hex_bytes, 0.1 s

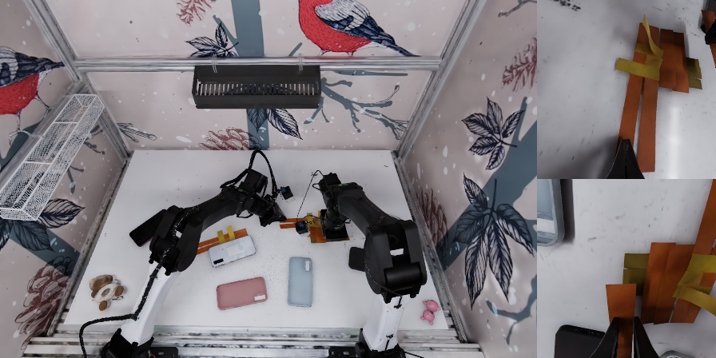R 187 866 448, 1 100 2, -7 -2 100, 16. L 39 896 534, 73 69 1, 19 -19 -96, 0. Camera 912, -1 78 62, 100 1 0

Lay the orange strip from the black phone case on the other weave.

81F80C81A8087FE809E2B800800800800800800FFF
